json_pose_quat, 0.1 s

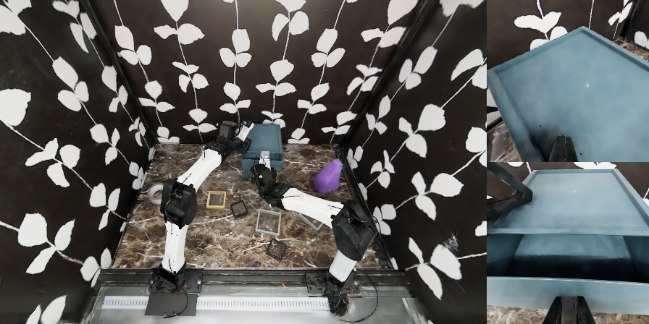R 426 -37 198, 92 0 -38, -1 -100 -2, 14. L 552 21 236, 66 -59 -47, -67 -75 0, 0. Camera -113 52 907, 62 -1 -78, 0 -100 1
{"right": {"position": [0.426, -0.037, 0.198], "rotation": [0.006, -0.832, 0.009, -0.555], "gripper": 0.014}, "left": {"position": [0.552, 0.021, 0.236], "rotation": [0.184, 0.803, -0.305, 0.478], "gripper": 0.000}}

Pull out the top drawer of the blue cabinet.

{"right": {"position": [0.366, -0.046, 0.194], "rotation": [-0.017, -0.836, 0.013, -0.548], "gripper": 0.000}, "left": {"position": [0.548, 0.025, 0.209], "rotation": [0.178, 0.823, -0.303, 0.445]}}
